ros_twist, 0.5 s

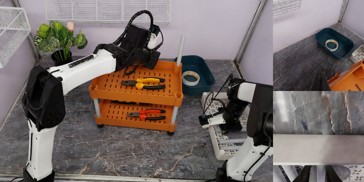R 250 -369 20, 4 -1 -100, 100 0 4, 26. L 439 -80 252, 69 -52 -50, -60 -80 -1, 0. Camera -249 -4 768, 69 -1 -72, 0 -100 1

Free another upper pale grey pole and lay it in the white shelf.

right_twist: {linear: {x: 0.001, y: 0.000, z: 0.000}, angular: {x: -0.01, y: -0.01, z: -0.01}}
right_gripper: {position: 0.025}
left_twist: {linear: {x: 0.000, y: -0.001, z: -0.001}, angular: {x: 0.00, y: 0.00, z: 0.00}}
left_gripper: {position: 0.000}
